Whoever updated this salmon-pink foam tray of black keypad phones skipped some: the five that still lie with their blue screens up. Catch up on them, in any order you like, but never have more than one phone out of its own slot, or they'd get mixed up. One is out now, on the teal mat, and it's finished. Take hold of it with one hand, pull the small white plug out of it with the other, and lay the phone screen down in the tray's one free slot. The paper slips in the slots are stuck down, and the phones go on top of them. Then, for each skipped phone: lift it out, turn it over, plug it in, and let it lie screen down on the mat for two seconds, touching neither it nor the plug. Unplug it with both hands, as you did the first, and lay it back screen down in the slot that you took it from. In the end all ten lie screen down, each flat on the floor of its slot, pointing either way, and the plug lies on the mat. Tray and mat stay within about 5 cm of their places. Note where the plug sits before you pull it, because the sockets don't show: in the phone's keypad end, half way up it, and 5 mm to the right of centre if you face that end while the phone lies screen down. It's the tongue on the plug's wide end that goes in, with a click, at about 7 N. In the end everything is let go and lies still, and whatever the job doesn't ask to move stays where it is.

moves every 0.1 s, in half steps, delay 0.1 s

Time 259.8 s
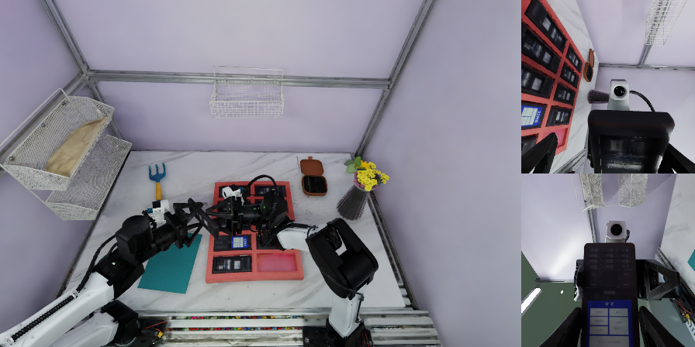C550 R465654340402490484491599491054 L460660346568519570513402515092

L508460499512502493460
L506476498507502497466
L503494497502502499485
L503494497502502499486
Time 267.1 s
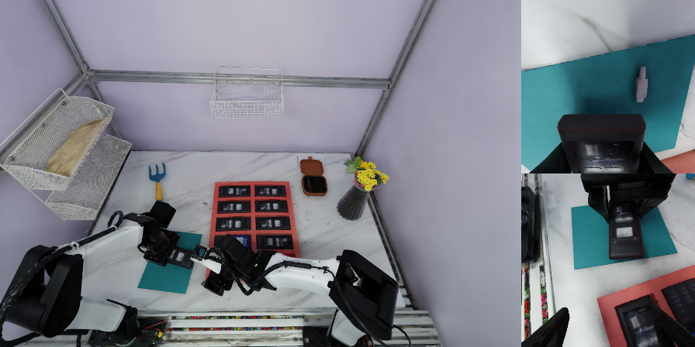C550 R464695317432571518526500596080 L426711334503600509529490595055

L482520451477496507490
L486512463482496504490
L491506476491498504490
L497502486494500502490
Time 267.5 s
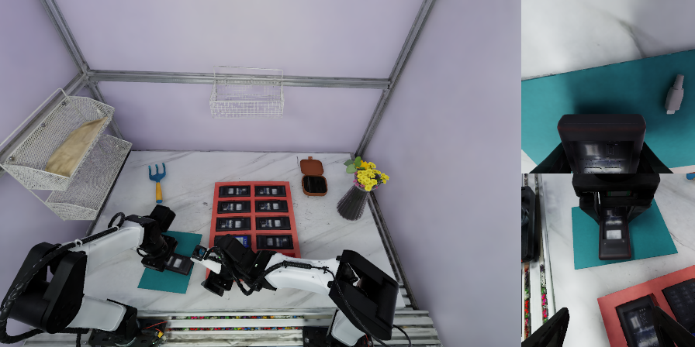C550 R464695317432571518526500596080 L424713329500600501527499596055

L498500494
hold
L501498504
L501498504
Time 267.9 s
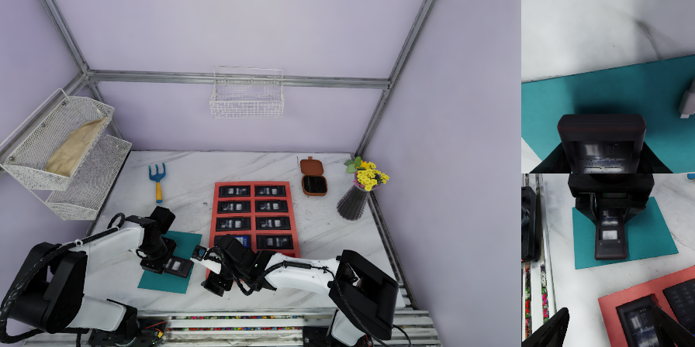C550 R464695316432571518526501597080 L423714328499600499527502596055

L501498504
L501498504
L501498504
L501498504
L501498504
L501498504
L501498504
L501498504
L501498504
L501498504
L501498504
L501498504502500499526
L501498504502500499526
L501498504502500499519
L501498504
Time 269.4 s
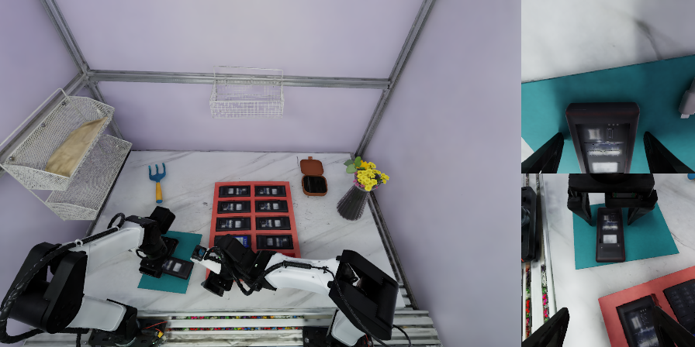C550 R464695316432571518526501597080 L423714328499600499527502596079

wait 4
L501490502
L501480502
L500470500
L498466494
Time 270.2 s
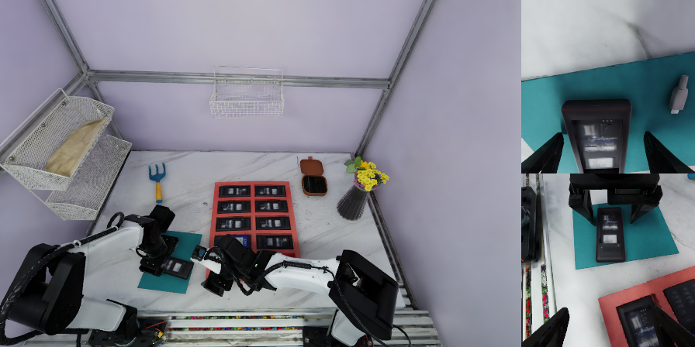C550 R464695316432571518526501597080 L424712329500600501527499596079

R472510506 L493470494494500500500
R447522513 L491472499492500501500
R424526520 L482480515492500501500
R418520520 L478488527492500501500
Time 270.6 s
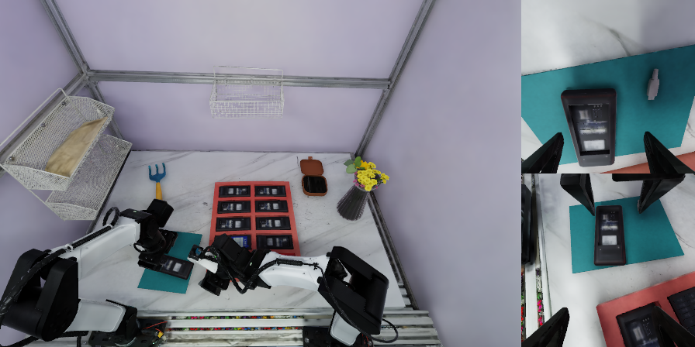C550 R460699318433573517526502597080 L424706332500600503527497596079

R440502516 L481502518490500502500
R452496514506502504500 L482510520490502502460
R462496512 L481510522490502502460
R459498511 L479508529492502501471
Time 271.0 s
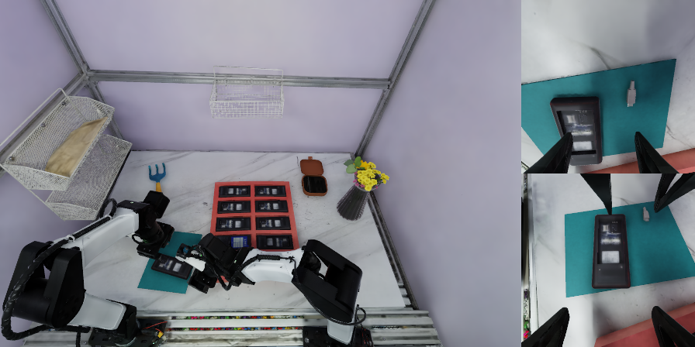C550 R451702320433572517526502597080 L421704338500600503526497597051

R467502508 L484508525492502501492
R474502505 L487510516492504501500
R478500504 L489512511492502501500
R481498505 L488512509492502501500
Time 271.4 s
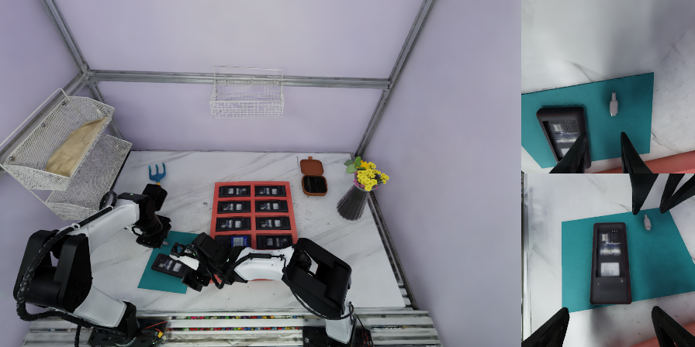C550 R446703321433572517526501597080 L419704343500600503526497596033

R481498505 L488512507492502501500
R481498505 L488510509492500501500
R482500503 L490510508492500501500
R484500502 L491510505492500501500
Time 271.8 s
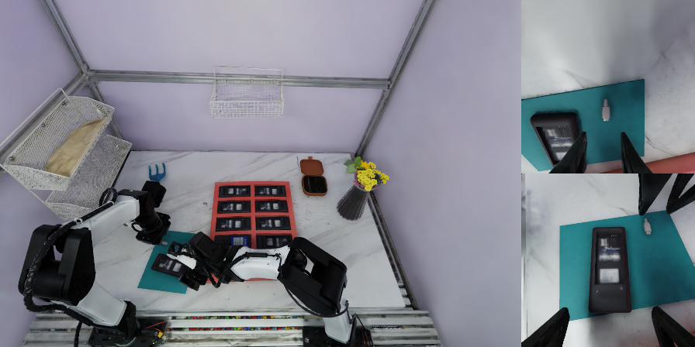C550 R444703322432572517526501597080 L418704346500600503526498596033

R487500500 L493512498492500501500
R489498500 L493512492492500501500
R493496498 L494512489492500501500
R493496498 L494512489492500501500
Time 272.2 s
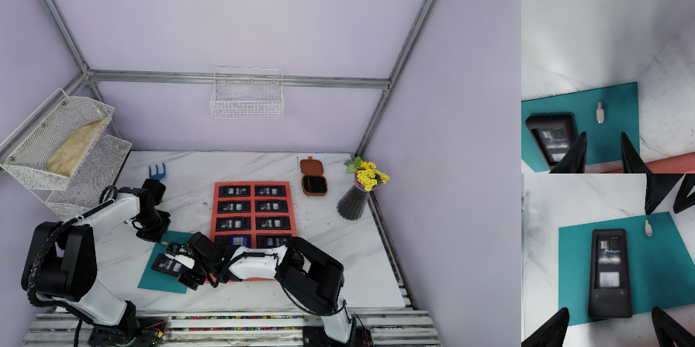C550 R443704323432572517526501597080 L417704348500600503527498596033

R494496500 L494512489492500501500
R494496500 L494512489492500501500
R496498500 L496512489492500501500
L497508493
L499504496
hold
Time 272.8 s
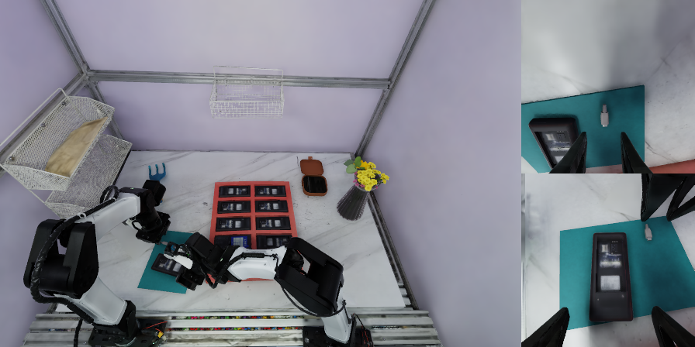C550 R442703323432571518526500596080 L417706347499600499527501596033

hold
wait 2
R494512502 L503506501498500488500
R486524503 L503514501496500478500
R484534504 L507520502493500471500
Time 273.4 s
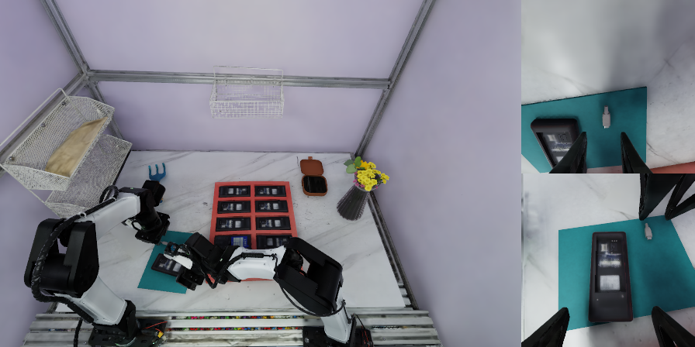C550 R442704323433572518526500596080 L416706347501600498526502596033

R484532504 L514522503494502468500
R484520504 L521518505497502469500
R485506506502500506500 L521516509501502474500
R485502506503500507500 L521514511502502476500
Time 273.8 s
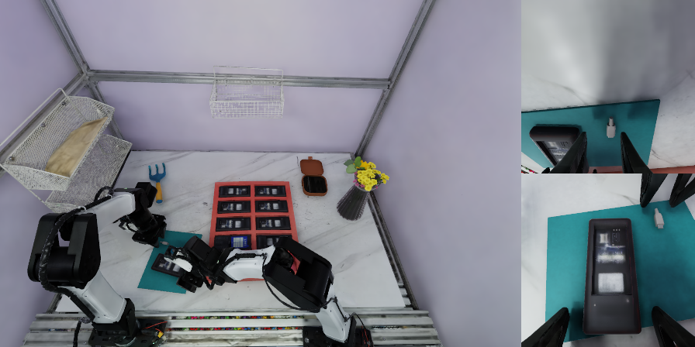C550 R441711323435574517526501596080 L415710346512599493525504597033

R487502505502500506500 L519516510503502480500
R489500504 L516518509502502482500
R493498503 L514516508503502486500
R493494503 L515514505503502490500
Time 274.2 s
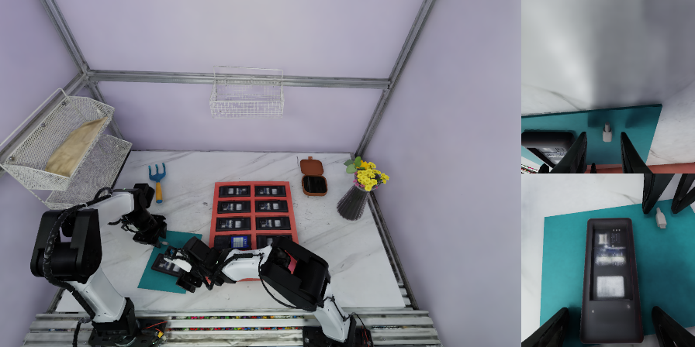C550 R440712323435574517526500596080 L416712347519598492526503597033

R493492503 L514510503503502492500
R493492503 L513506500502500493500
R494492500 L512506498502500493500
R494494502 L511506496500500494500
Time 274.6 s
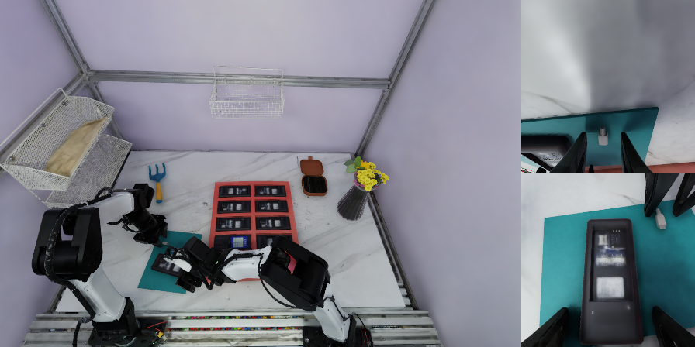C550 R440712323434573518526500596080 L416713348520598493526502596033

R496496500 L511506496
L509506496
L507506495
L506504498
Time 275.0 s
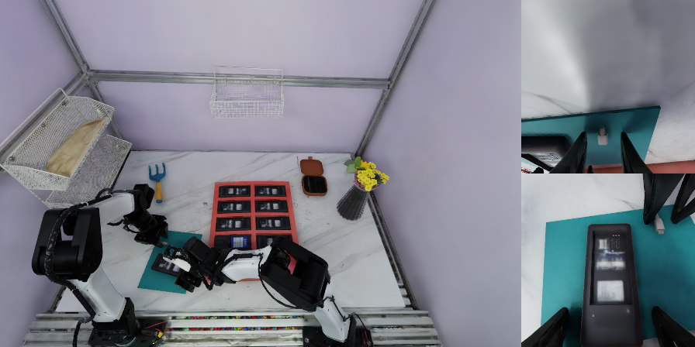C550 R439711323433572518526500596080 L417713347522597493526501597033

hold
hold
hold
hold
R502502499500500500460 L497500499500500500467
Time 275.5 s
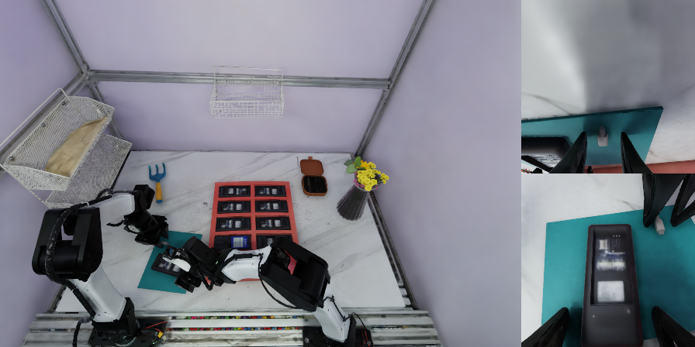C550 R439711323433572518526500596080 L417714347523597493526501597033

R502502499500500500460 L497500499500500500467
R502500499500500500479 L499500498500500500488
R502502499500500500487 L500498500501500502492
R502502499500500500487 L500498500501500502492
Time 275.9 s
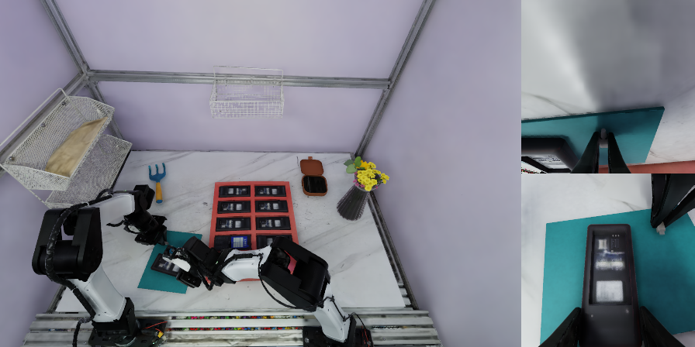C550 R439711323433572518526500596054 L417714347523597493526501597009

R502502499500500500487 L498498501501500502492
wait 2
L498494501
L498490501
L492488497
L486486492
L476486481
L463486471
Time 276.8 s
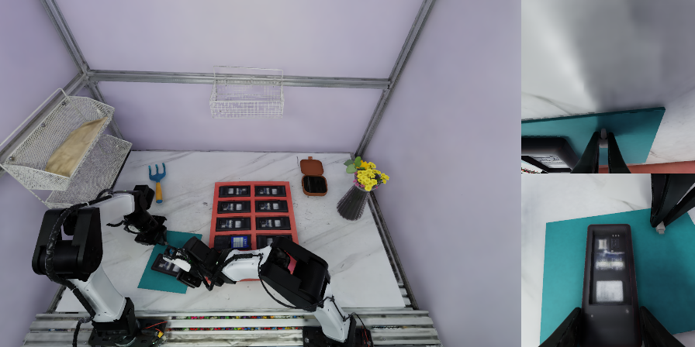C550 R439712323433572518526500596055 L417714347523597493526501597009

L456486463502498499492
L458486462
L466488460
L476490460
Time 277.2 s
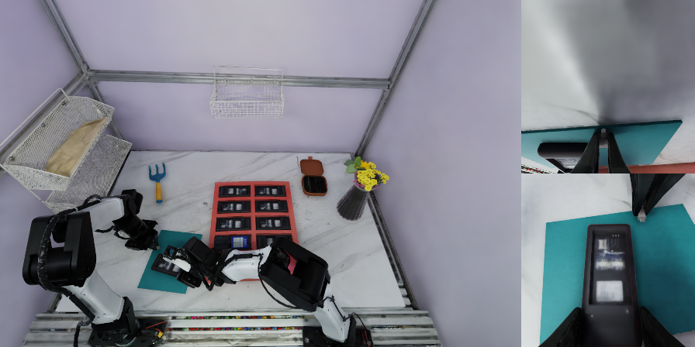C550 R439712323433572518526500596055 L410713342524597493523501597009

L484490470
L490492474
L491492476
L492494473
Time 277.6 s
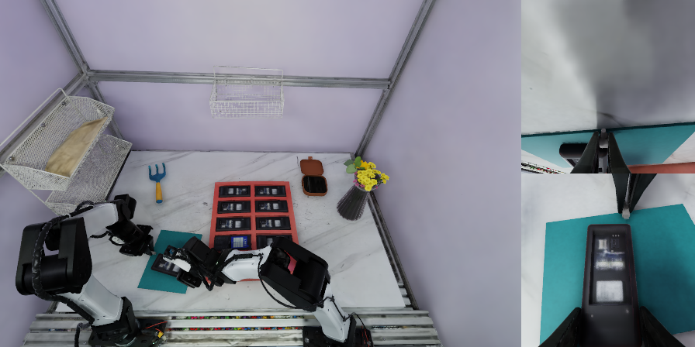C550 R439712323433572518526500596055 L409714337524597493524501597009

L492492479
L492492484
L492492484
L491494482
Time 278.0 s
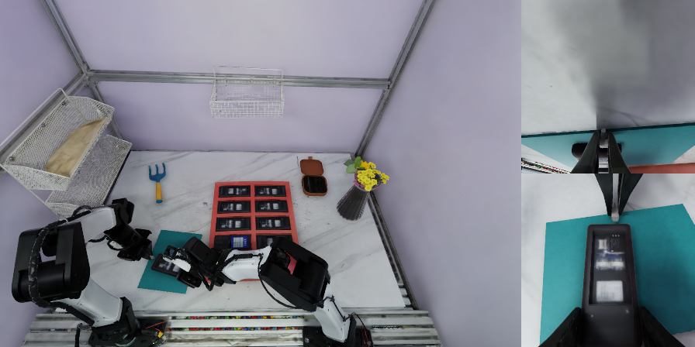C550 R439712323433572518526500596055 L408714333525597493525501597009

L491494482
L491492488
L492492495
L491492499
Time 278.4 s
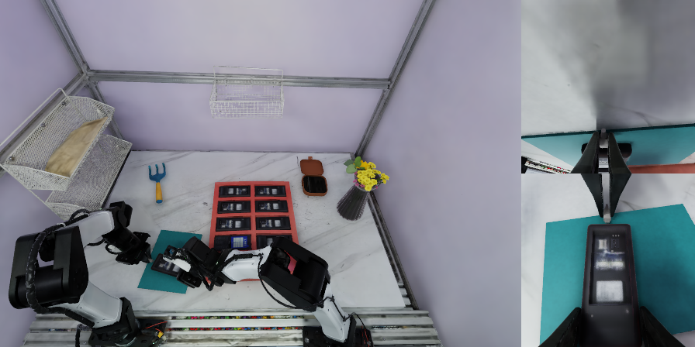C550 R439712323433572518526500596055 L408714331525597493525501597009

L494492500
L494492500
L494492500
L494494500
L495496498
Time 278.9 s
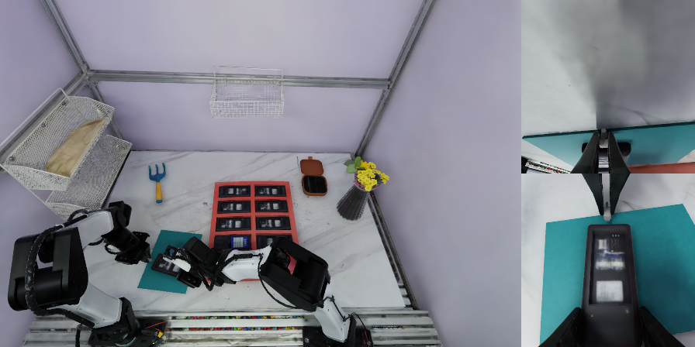C550 R439712323433572518526500596055 L407713331524597494525500597009

L499498496
hold
hold
hold
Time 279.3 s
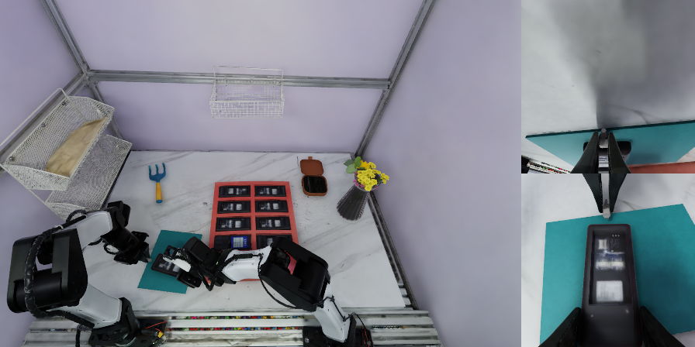C550 R439712323433572518526500596055 L407713331523597494525500597009

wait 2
L504500500
L508500499
L512500498
L513500495
L512500498
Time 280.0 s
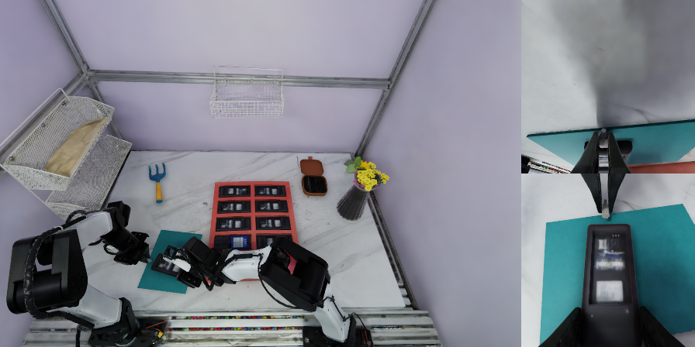C550 R439712323433572518526500596055 L407713331523597494525500597009

L510500498
L507502502
L506502500
L505502502
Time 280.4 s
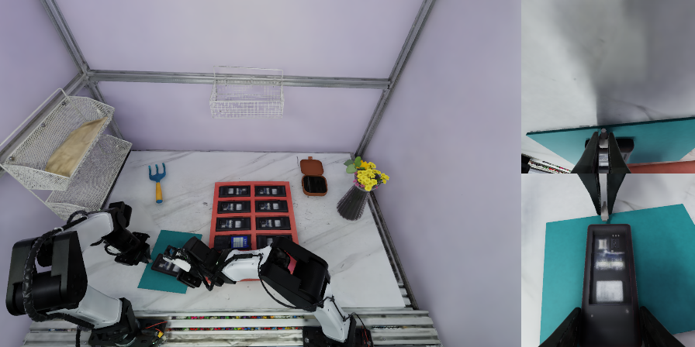C550 R439712323433572518526500596055 L408713330523597494526500597009

L505502502
L505500502
L505500502
hold
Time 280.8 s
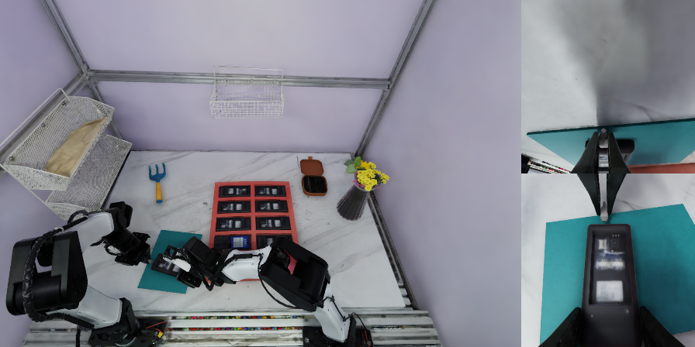C550 R439712323433572518526500596055 L408713330522597493525501597009

hold
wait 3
L517500489495500493492
L533498481494500489492
L533498481494500489492
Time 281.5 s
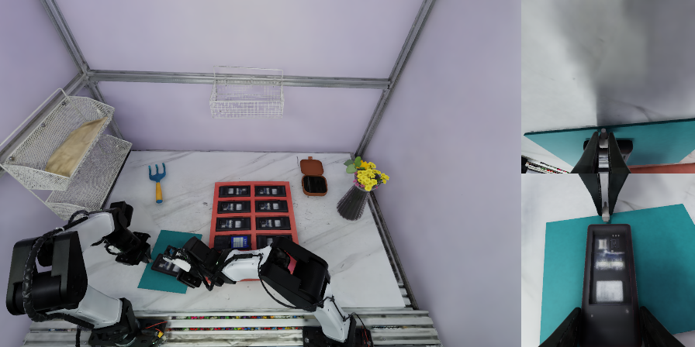C550 R439712323433572518526500596055 L408713330522597494525501597009

L530496482493500488492
L518494487494500489492
R498500501 L528494479490498485492
R496498501499500503490 L537492473488498481492
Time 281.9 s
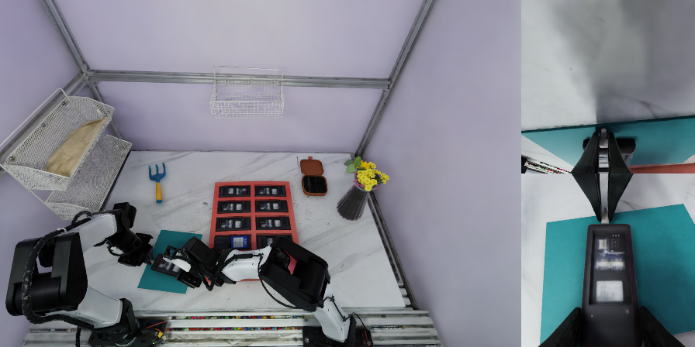C550 R439712323433572518526500597055 L410713330522597493526501597009

R496498500 L544492469485498478492
R494498500 L550492464485498476492
R494498500 L554490461483498472492
R492498501 L558490457482500470492
R491498499500500504490 L563490453479500467492
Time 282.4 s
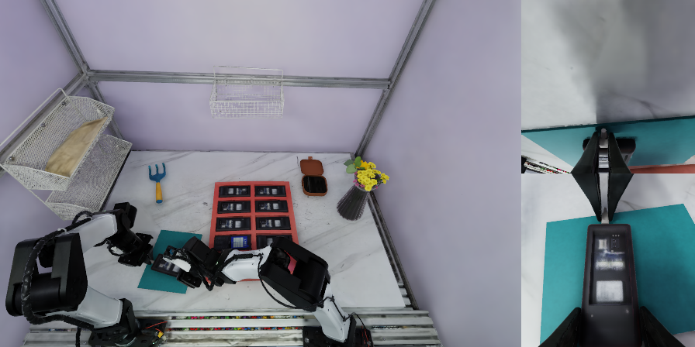C550 R439712323433572518526500597055 L410713330521597493525501597009

R489496500 L569488450478498465492
R489496500 L572488447478498464492
R489496500 L570488448478498464492
R489496500 L570488448477498462492
R489496500 L570488448477500462492
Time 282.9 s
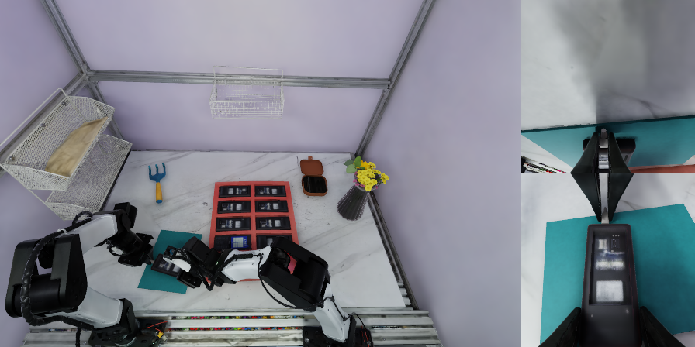C550 R439712323433572518526500597055 L410713330521598494525501597009

R489496500 L570488448477500462492
R489496500 L570488448477500462492
R489496500 L570488448477500462492
R489496500 L570488448477500462492
R489496500 L570488448477500462492
R489496500 L570488448477500462492
R489496500 L570488448477500462492
R492494501 L550490462482500470492
R494490502 L529490476488500481492
R495486504499500503490 L510490488494500489492
R498484505498502501490 L494490500499500496492
R497484503 L492490501
R503482501498502501535 L494490500499500496540
R511482500500502500535 L494492500499500496540
R509480501501502502524 L483492506499500498535
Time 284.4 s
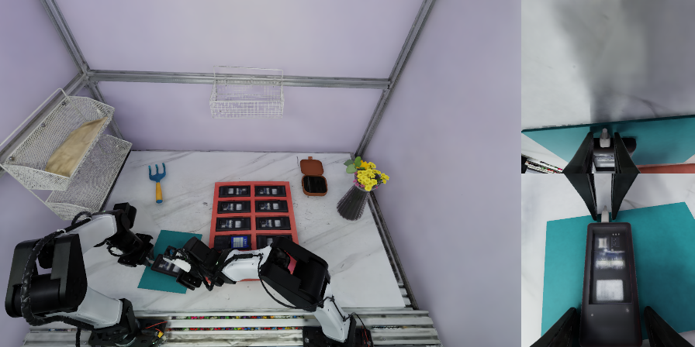C550 R439712323433573518526501596076 L410713329522597493525501597033

R503476503 L473492512502500499508
R500474506 L473494514
R498474507 L479496512504502511500
R498474507 L486498509505504524500
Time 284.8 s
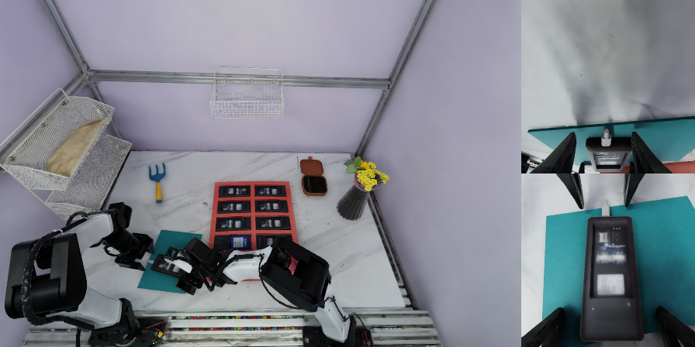C550 R440713322434573517526501596088 L408712329523597494524501597054

R498474507 L486498508508502538500
R498476507 L484498508511500547500
R498482505 L476498509513496553500
R500492504 L471500513517492556500
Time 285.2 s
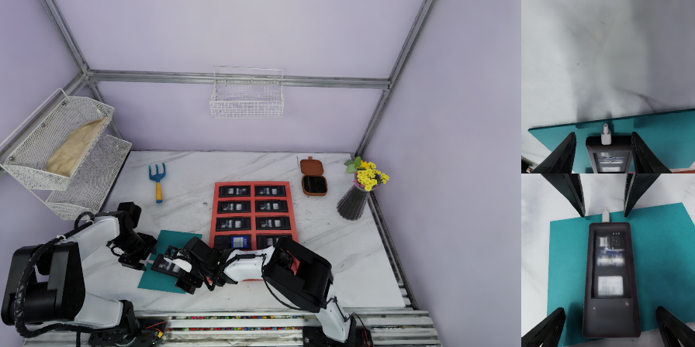C550 R440710323433572518526501596088 L410712329510599496528501596054

L469500514517492556500
L471498513518490553500
L476498515514490544500
L482498515513490536500
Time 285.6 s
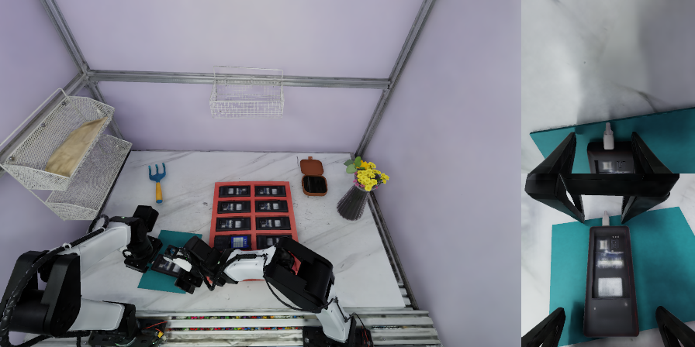C550 R440709323432572518526501596088 L410713328487599501529503596054

L482496515511490524500
R497504499 L485500510509492518477
R496508500 L489502506505494513477
R496508500 L493502505504496511488
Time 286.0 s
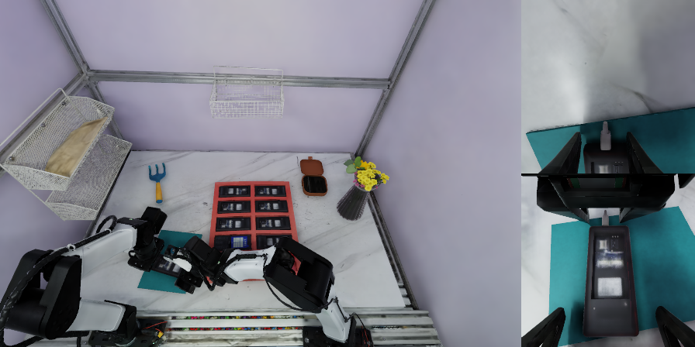C550 R440709323433572518527501596088 L410713329479598504526502596038

R494512500500500500492 L490500508504496509500
R492516501500500500492 L486502508504496509500
R492516501500500500495 L486502508503498507500
R492516501 L486502508503498507500
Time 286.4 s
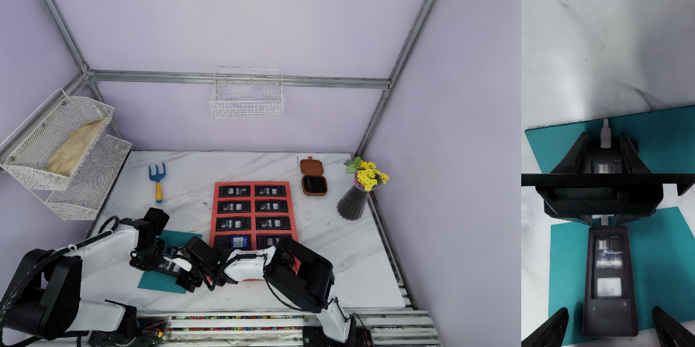C550 R440709323433571519527500596081 L411713329478597505526501597032

R494518500 L486500508503498507500
R494518500 L488500507503498507500
R493518498 L491500505
R495514498 L495502504
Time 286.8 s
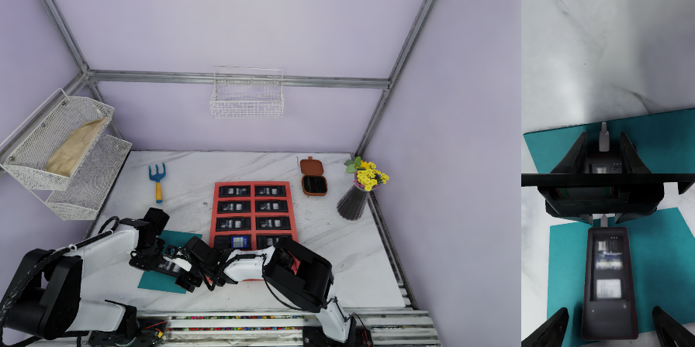C550 R440710323432571519527500596081 L410713330476597506525500597032

R496504500
R493494498
R494492500
R494492500
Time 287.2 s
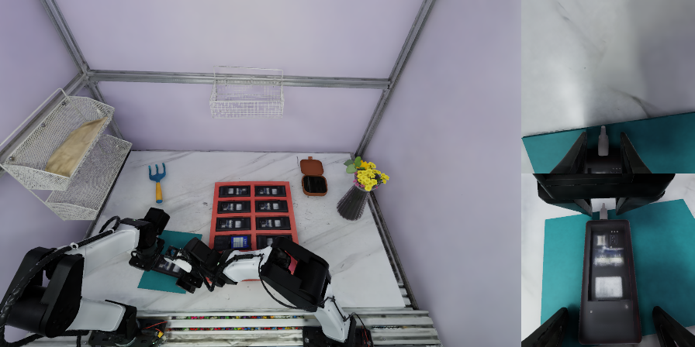C550 R440712323433572518527501596081 L409713330474596506525501597032

R496494500
hold
hold
hold
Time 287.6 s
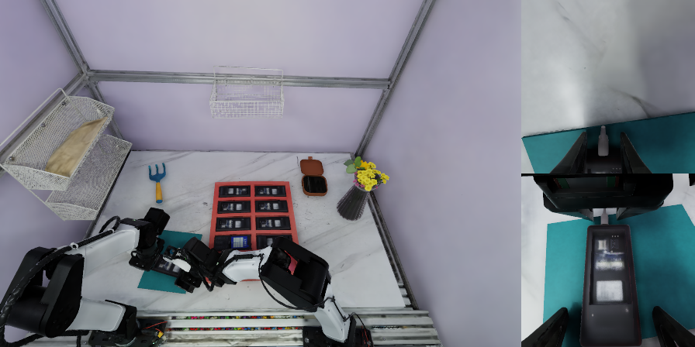C550 R439711323433571519527501596081 L409713330474596506525501597032

hold
R502500499499500498460 L502500499499500498468
R502500499499500498460 L502500499499500498468
R502500499499500498478 L502500499500500500488
R502502499500500500487 L502500499500502500492
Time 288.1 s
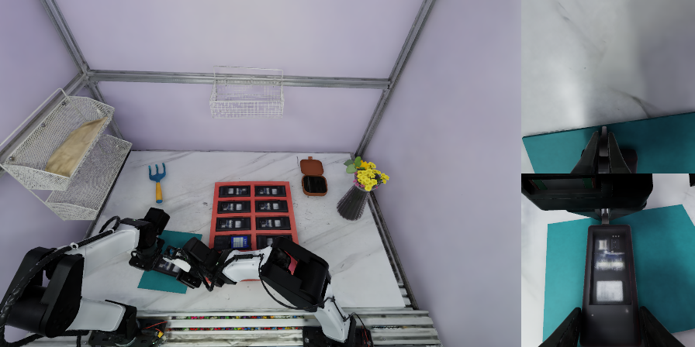C550 R439711323433571519527501596055 L409713330474596506525501597009

R502502499500500500487 L502500499499500498492
R502500499500500500487 L500500500500500500492
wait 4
L491500499499500503492
L481498501499498509492
R514514497497500493490 L462498501500498517492
R523526493495500487490 L443496502501496525492
R535538491493502481490 L426492502502494533492
R547548489491502476490 L413490503503494542492
R546548487491502476490 L441492501501500532492
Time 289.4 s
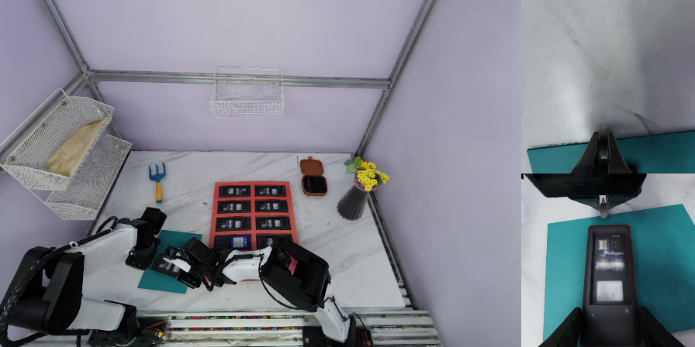C550 R439711323433572518527501596055 L403712330467594506521502598009

R544548488492502478490 L462494501500502522492
R534532489492500484490 L482490504500504504492
R527520492493500488490 L491486505497506493492
R521512494496500489490 L498484507499506485492
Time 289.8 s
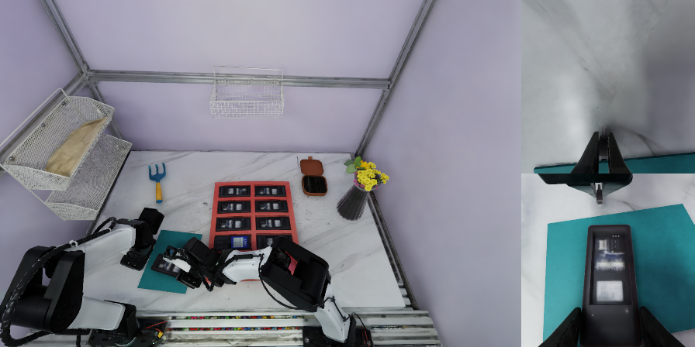C550 R439711323433572518527501596055 L398712330459591505520504598009

R523512493496500489490 L504482509500506487492
R518506496496500491490 L509480512501508487492
R516500496497500493490 L511480511501508487492
R512494498498500494490 L508482510501506485492
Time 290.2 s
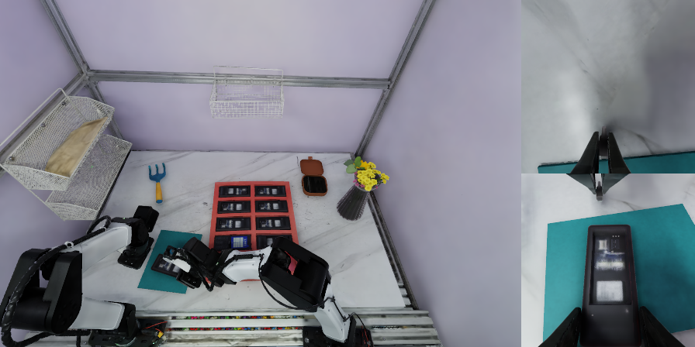C550 R439711323433572518527501596055 L398711331464593504522504598009

R508490499 L508480510501506485492
R506484498499500498490 L508480510501506487492
R502480499 L510480509503506486492
R500478500 L508482510504506488492
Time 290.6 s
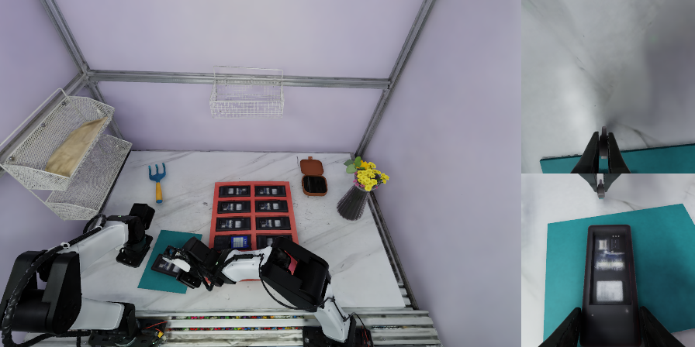C550 R439711323433572518527501596055 L399710331470595504523504597009

R500478500 L505482509503504490492
R502480499 L505484509504504494492
R502480499 L504486509503504497492
R502480499 L503486507
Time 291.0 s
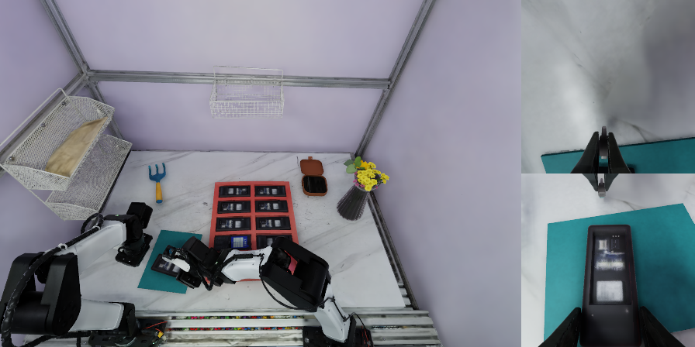C550 R439711323434573518527501596055 L399710331473596504524503597009

R500480500 L503486507
R496482501 L503488507
R493484505502500506490 L500492504
R491486505503500507490
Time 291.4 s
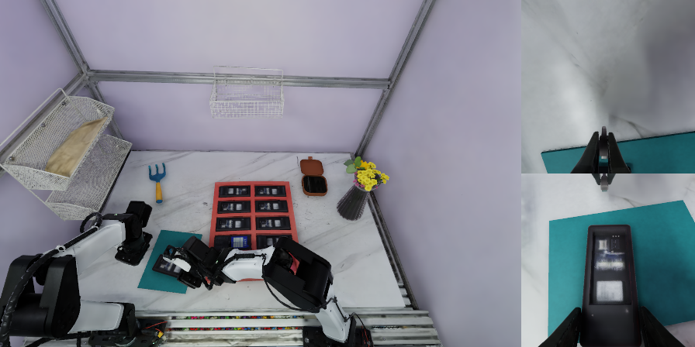C550 R440710322435574517527501596055 L400708332474596505525502597009

R493490505502500506490
R493490503502500506490
R494494502
R494494502
